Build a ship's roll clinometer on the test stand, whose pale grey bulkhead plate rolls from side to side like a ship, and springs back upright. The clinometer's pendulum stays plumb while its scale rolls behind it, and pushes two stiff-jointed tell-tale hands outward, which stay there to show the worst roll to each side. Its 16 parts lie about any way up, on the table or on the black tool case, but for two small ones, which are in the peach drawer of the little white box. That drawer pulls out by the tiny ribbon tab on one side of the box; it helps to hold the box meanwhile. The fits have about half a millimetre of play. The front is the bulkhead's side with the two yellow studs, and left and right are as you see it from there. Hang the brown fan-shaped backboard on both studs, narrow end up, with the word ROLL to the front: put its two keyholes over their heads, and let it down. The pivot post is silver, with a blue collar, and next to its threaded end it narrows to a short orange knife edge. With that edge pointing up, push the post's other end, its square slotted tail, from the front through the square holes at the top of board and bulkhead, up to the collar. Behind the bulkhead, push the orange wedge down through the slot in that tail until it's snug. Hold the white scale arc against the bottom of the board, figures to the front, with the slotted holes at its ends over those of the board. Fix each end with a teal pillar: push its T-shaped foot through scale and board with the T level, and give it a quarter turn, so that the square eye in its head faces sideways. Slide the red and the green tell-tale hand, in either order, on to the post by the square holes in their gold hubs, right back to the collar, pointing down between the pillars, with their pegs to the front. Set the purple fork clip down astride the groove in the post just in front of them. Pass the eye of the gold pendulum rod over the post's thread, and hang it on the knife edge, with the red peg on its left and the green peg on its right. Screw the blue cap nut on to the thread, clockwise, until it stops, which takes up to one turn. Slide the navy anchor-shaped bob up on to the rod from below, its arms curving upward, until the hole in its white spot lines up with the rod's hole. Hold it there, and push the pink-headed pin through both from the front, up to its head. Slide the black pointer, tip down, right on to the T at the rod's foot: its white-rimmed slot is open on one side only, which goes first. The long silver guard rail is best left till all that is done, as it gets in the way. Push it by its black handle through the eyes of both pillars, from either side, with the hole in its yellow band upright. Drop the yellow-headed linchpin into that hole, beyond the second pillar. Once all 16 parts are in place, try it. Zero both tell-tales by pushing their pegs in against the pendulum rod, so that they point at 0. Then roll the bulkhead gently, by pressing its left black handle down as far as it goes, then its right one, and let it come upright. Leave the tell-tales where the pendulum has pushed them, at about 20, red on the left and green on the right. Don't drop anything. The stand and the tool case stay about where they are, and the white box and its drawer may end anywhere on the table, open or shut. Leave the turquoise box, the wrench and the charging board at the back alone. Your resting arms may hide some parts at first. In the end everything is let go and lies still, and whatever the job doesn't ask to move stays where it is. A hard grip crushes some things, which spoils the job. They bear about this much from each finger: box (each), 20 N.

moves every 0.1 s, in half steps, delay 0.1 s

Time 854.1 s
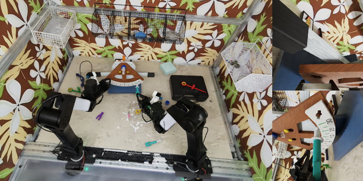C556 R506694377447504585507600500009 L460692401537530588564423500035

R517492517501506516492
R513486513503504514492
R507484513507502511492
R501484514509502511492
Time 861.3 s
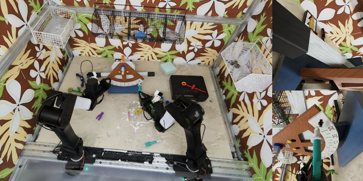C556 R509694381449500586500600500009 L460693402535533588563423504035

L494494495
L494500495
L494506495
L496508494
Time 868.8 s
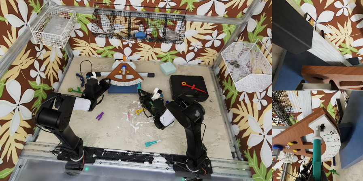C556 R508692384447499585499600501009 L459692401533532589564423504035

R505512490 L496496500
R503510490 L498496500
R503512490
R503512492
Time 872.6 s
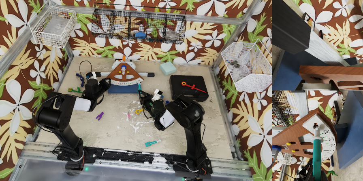C556 R509694383449500586500600500009 L460692402534531589562422504035

R501496512
R501496516
R503492514
R505492512
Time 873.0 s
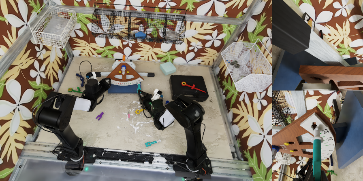C556 R508694384448501586500600499009 L460692402534531589562422504035

R505496510
R505496510
R505494508
R505494508
R505494508
R505494508
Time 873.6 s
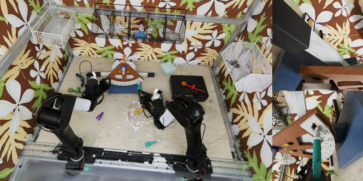C556 R508694384448501585500600499009 L460692402534531589562422504035

R505494508
R503494508
R503492508
R503492508
R503492508
R503492508
R502492506
R502492504
R500492502
R500492496
R499492492
R501492490
R501494488
R503494492
R505494494
R505494494
R506494496
R506494496
R506494496
R506494496
R506494496
R506494496
R506494496
R506494496
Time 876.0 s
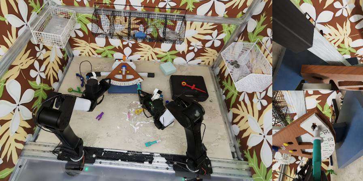C556 R508694384448502585501600498009 L460692401533531589562422504035

R502494496
R498494496
R496494496
R496498496
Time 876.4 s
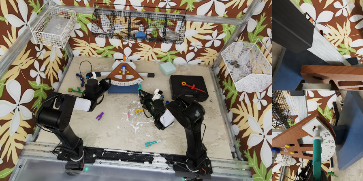C556 R509694384449501586500600499009 L460692401533531589562422504035

R496500496
R496502496
R496502496
R496502498
R496500498
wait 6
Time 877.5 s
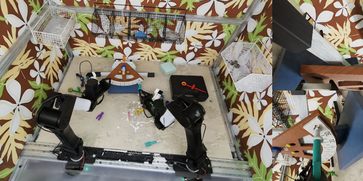C556 R509693384449500586500600499009 L460692401533531589562422504035

R498500500500498500492
R498500502
hold
R498500504
R498502506
R499500508
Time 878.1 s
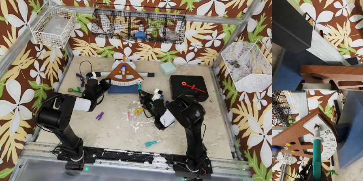C556 R509693383448500585500600499009 L460692401533531589562422504035

R501500510
R501500510
R501502510
R501502510
R503502510
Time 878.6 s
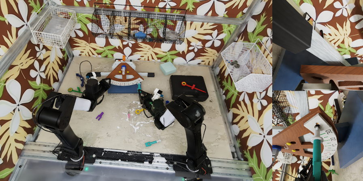C556 R508693384447500585500600500009 L460692401533531589562422504035

R503504508
R502506506
R502506506
R502504506
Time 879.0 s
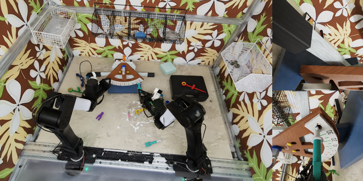C556 R508693384447500585499600500009 L460692401533531589562422504035

R502504506
R500504504
R500504504
R500504504
R502504504
R502504504
R500504504
R500504504
R502504504
R502506504
R504506504
R504506504
R504506504
R506508504
R506508504
R506508504
R506508504
R508510503
R508510503
R508510503
R508510503
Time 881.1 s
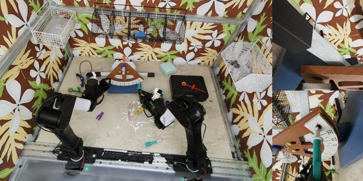C556 R508693384446500584500600500009 L460692401533531589562422504035

R508510503
R508510503
R508510503
R508510503
R508510503
R508508503
R508510503
R508510503
R508510503
R508508503
R506508500
R504508498
R503508492
R503508486
R502506480
R502506474
R504506476
R506504477500504498492
R502500474
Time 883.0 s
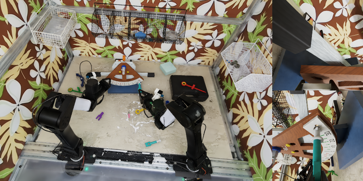C556 R509694384449501586500600499009 L460692401533531589562422504035

R500500478
R503500482
R501496488
R501496488
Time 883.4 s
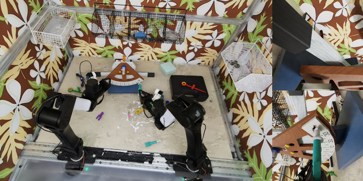C556 R509694384449501586500600499009 L460692401533531589562422504035

R497496488
R497496490
R497496492
R497496492
R497498490
R495498490
R495498490
R497498490
R497498490
R497498490
R497498492
R500498494
